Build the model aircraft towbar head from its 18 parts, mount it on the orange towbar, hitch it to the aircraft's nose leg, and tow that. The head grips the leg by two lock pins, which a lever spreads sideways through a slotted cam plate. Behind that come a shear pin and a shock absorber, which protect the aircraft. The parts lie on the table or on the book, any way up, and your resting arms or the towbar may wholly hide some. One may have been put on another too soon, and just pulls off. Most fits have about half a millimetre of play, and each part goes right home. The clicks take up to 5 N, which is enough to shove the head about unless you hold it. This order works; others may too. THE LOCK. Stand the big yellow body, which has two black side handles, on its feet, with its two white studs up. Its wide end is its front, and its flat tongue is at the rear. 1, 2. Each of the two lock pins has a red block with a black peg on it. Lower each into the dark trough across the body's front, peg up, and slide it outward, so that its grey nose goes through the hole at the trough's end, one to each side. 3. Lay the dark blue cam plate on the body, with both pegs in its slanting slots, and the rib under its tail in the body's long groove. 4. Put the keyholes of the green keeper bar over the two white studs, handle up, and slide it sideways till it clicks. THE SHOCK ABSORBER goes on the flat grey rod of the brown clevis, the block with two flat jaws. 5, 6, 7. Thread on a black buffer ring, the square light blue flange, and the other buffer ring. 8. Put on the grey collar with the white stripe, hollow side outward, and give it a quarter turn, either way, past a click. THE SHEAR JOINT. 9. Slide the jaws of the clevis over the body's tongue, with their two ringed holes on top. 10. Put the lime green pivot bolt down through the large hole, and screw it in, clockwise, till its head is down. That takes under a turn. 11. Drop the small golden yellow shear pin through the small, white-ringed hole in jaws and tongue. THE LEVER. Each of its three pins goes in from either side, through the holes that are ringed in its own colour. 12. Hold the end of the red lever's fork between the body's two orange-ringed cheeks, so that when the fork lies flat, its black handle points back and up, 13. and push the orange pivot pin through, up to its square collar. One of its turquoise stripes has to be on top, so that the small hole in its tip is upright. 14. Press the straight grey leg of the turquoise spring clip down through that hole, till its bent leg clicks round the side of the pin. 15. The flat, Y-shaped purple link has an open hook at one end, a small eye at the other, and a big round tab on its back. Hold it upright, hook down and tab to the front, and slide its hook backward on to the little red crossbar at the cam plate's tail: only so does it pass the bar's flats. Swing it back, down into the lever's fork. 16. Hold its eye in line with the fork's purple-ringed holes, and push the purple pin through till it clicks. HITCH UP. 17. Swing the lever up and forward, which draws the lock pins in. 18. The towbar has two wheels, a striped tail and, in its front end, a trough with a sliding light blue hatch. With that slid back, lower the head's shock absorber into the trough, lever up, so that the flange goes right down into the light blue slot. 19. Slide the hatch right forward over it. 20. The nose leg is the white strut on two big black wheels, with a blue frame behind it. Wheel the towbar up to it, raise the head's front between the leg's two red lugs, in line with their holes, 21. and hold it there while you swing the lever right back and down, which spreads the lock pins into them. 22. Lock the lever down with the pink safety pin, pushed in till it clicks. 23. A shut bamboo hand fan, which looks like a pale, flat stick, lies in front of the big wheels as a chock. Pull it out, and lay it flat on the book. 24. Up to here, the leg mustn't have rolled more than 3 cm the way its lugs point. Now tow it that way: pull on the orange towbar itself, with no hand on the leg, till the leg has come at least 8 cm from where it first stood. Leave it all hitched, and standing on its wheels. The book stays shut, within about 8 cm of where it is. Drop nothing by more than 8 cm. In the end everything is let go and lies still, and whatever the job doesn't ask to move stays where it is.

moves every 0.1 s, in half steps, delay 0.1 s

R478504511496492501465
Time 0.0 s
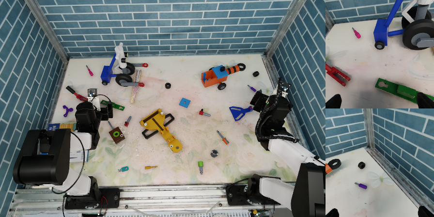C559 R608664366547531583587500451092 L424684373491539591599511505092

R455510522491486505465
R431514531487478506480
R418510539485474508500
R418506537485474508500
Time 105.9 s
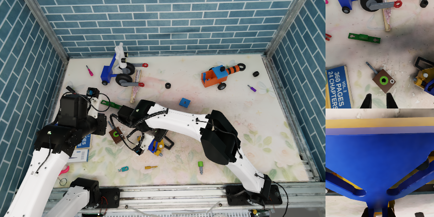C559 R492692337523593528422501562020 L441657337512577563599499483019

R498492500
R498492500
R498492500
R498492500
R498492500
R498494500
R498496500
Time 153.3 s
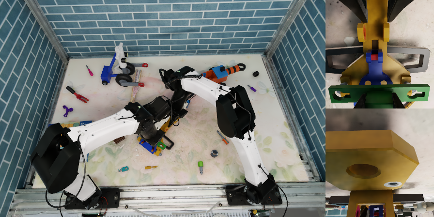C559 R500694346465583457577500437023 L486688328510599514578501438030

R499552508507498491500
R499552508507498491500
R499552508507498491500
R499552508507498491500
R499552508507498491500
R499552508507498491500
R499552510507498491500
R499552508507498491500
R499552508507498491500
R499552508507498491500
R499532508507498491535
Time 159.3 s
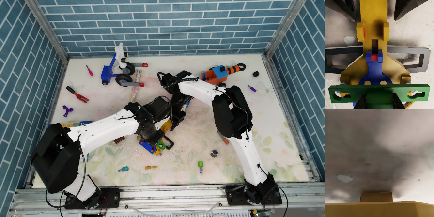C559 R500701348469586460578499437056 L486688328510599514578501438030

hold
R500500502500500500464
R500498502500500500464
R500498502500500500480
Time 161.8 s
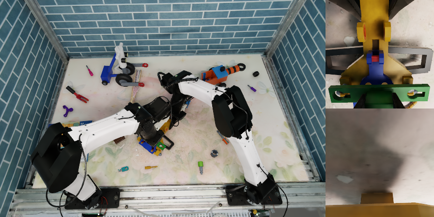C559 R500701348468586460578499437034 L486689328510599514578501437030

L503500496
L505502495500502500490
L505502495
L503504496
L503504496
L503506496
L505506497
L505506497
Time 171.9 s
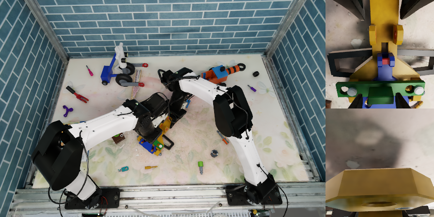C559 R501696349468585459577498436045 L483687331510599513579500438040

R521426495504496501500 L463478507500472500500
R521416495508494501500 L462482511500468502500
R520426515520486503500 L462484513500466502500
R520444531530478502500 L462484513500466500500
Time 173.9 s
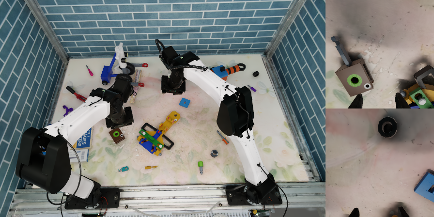C559 R502684387480595523598518508044 L452685343497599516595497532040

R507502606552476477500 L445510488499456506500
R508506600547480478500 L453512487499460504500
R508510588543484480500 L460514486501466504500
R506510570532490484500 L471508490501476504500
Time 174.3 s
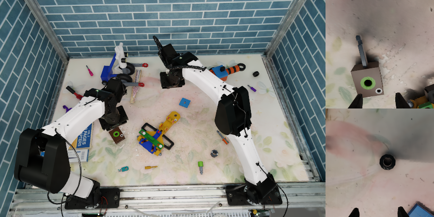C559 R502684396484592536597509521044 L446687343494599514588498547040

R507520553524494487500 L479508493503484505500
R508528542518498490500 L483508494503488505500
R507534535513500492500 L483512492501490504500
R507534533513500494500 L481512491501490504500
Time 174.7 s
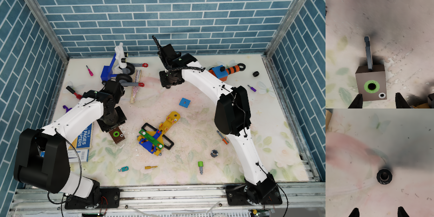C559 R502686400485590541597505525044 L445688343494599514585498552040

R507530535513500494500 L483512492501492504500
R507530533513500494500 L483514492501492504500
R507526535515502494500 L485514492501492504500
R506522531513502496500 L485510492501492504500
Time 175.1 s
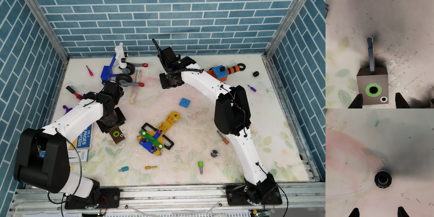C559 R502689401486589543597503526044 L444690343494599515584497554040

R506516529511502495500 L487506492499494506500
R504508529510502497500 L487504490499496506500
R506508527511502495500 L487504490499496506500
R506508527511504495500 L487504490499496506500
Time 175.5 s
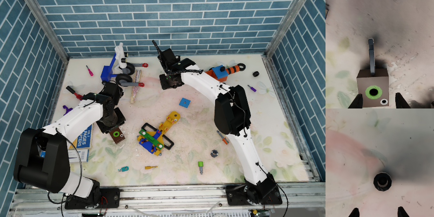C559 R502690401486589544596503526044 L444690343493599515583497555040

R506508527509504495500 L489504490499496506500
R505510521506504497500 L489502490
R504506517 L493500493
R500494512 L497498495
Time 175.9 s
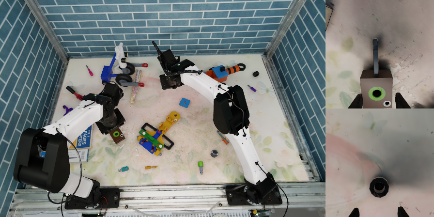C559 R504693403489588546597500525044 L442691342491598515583499556040

R497486508 L498498498
R495488505
R496492501
R498494500
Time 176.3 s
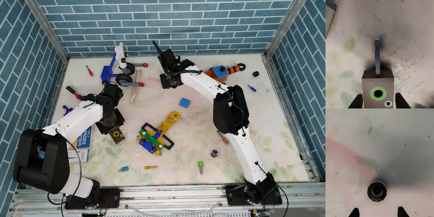C559 R503691405488587548597500524044 L442691342490598515582499557040

R498498498
hold
hold
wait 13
L500518502500500500529
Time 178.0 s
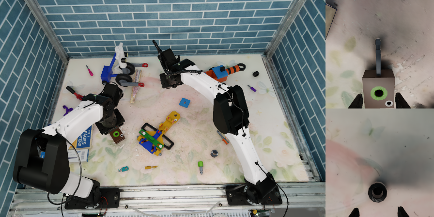C559 R503691405488587548597500524044 L442691342490598515582500557040

L497534504500502500529
L497544506500502500517
L498538512
L500534516
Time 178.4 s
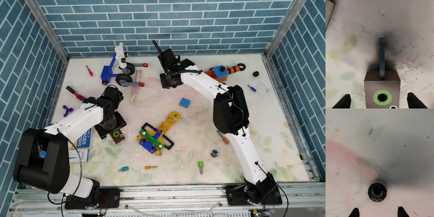C559 R503691405488587547597500524044 L442696341490599514582500557069

L502530516
L502530514
L500524512
L501524510
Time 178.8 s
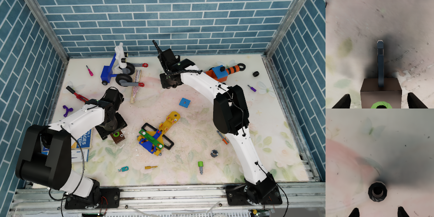C559 R503691404488587547597500525044 L442698342490598515583500556069

L501524510
L499528510
L499528508
L499520508
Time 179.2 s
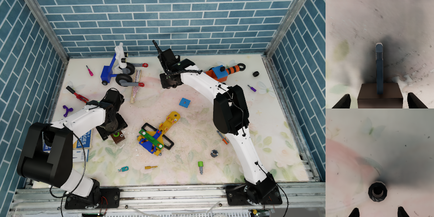C559 R503691404488587547597500525044 L441701342490598515583500556069

L501514508
L501512506
L499512506
L499512504
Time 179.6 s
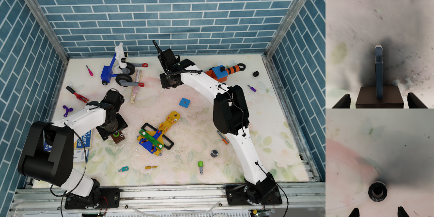C559 R503691404488587547597500525044 L441702343490598515583499556069

L500510502
L502506502
hold
hold
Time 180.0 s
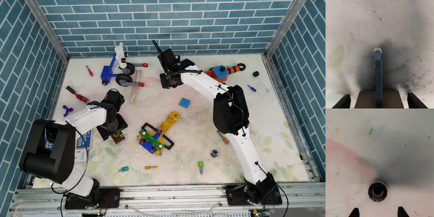C559 R503691404488587547597500525044 L441703343490598515583500556069

hold
hold
L500500498500500498464
L500500498500500498464
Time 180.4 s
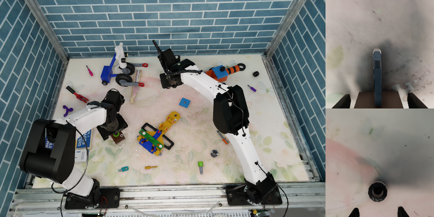C559 R503691404488587547597500525044 L441703343491598515583500556051

L500500498500500500480
L500498500500500500487
L500498500500500500487
L500498500500500500487
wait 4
R500500500500500500507 L507486505501504496490
R500500500500500500507 L515472508501510492490
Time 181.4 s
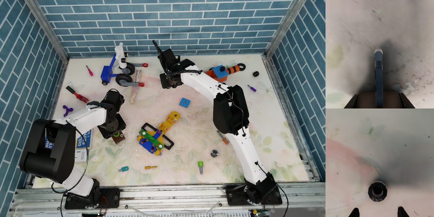C559 R503691404488587547597500525048 L442703343491599514583499555047

R500500500500500500505 L528468518502520484490
L538464530507528477490
R496500497 L545466539512532471490
R492500497500498500500 L549470539514536470490
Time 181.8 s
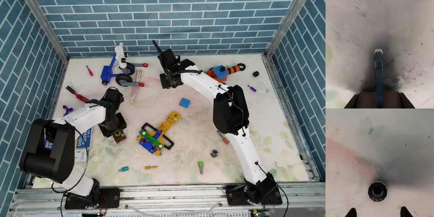C559 R503691404488587547597500525051 L445701344500599513588493547047

R494498497 L552470544519538468490
L554470550521538469490
L555470554525540469490
L557470556527540469490
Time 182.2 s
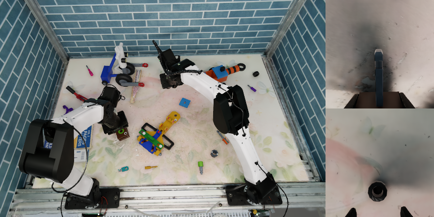C559 R503691404488587547597500525051 L451699347516597517593480532047

L557470554529542468490
L555470554529544468490
L553468554531544468490
L555466554532544470490
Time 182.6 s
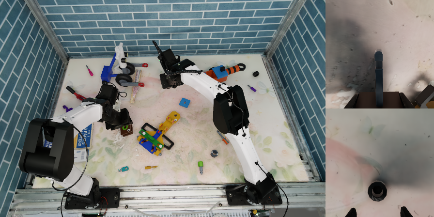C559 R503691404488588547597500525051 L457697352534592521593464510047

L555460554537544469490
L553456554539544469490
L551454552541544469490
L549452551543544470490
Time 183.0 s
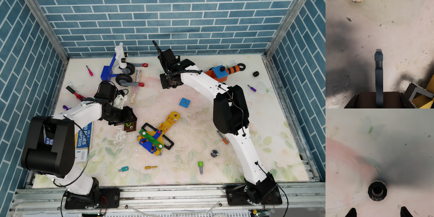C559 R503691404488588547597500525051 L462695355547585523588454490047

L548448549545544470490
L546444547547544470490
L544440547549544470490
L544440545549544470490
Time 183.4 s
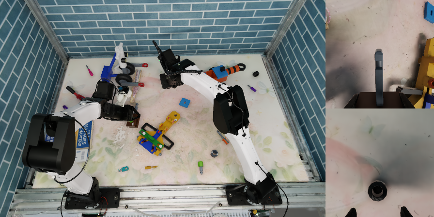C559 R503691404488588547597500525051 L467692358561575526579448467047

L543438540550544473490
L539436538552542473490
L536434533554542473490
L534434533555540471490
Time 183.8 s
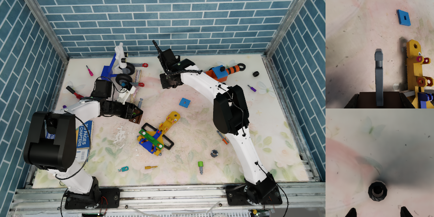C559 R503691404488587547597500525051 L471686362574562527564449443047

L532434531555540471490
L530432528556540474490
L527430524558540474490
L523430521558536474490
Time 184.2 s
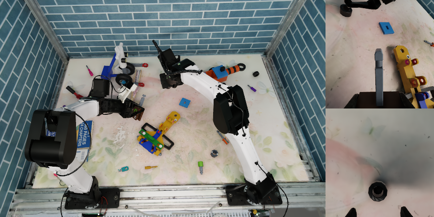C559 R503691404488587547597500525051 L473681363583550525549457424047

L520440517547530478490
L518446515543526480490
L515452510539524481490
L512450512539524481490
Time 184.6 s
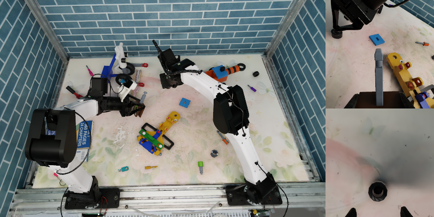C559 R503691404488587547597500525051 L475677364588540524539467414047

L511456510534522485490
L511456508534522485490
L511454508535522483490
L509458509530518486490
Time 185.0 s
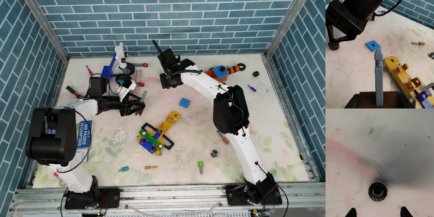C559 R503691404488587547597500525051 L475675364591535522532473409047

L509464511524514487490
L507468511519510491490
L507470509516508490490
L507472509513508492490
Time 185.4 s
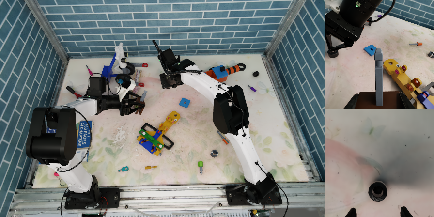C559 R503691404488587547597500525051 L476673364592532521529478407047

L507474509513508492490
L505478509511506493490
L503486505507504495490
L500492502
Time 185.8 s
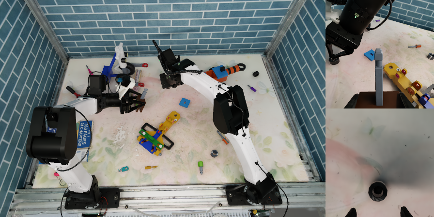C559 R503691404488587547597500525051 L476671365594528520525482405047

L500498500
hold
hold
hold
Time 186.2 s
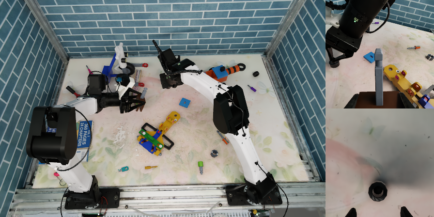C559 R503691404488587547597500525051 L476670365594527520525482405047

R497518506502510500500
R496532512502518500500
R496542516502524500500
R498544516502522500500
R506548515500518498500
R510542516500514498500
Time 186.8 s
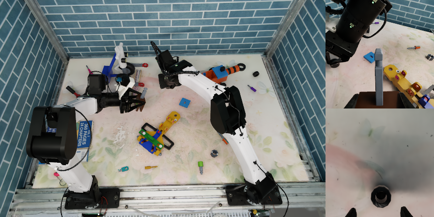C559 R502695405491587548598501518051 L476670365594527520525482405047

R509536519502512498500
R510530518502510498500
R510532518502508498500
R510532518502508498500
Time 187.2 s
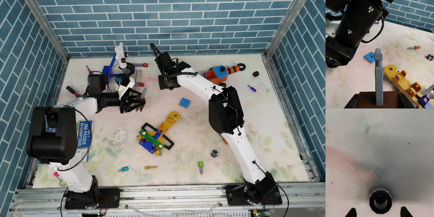C559 R502697406491587548599501517051 L476670365594527520525482405047

R507536519502508498500
R508536517502508498500
R508532515502508498500
R509526511502508498500
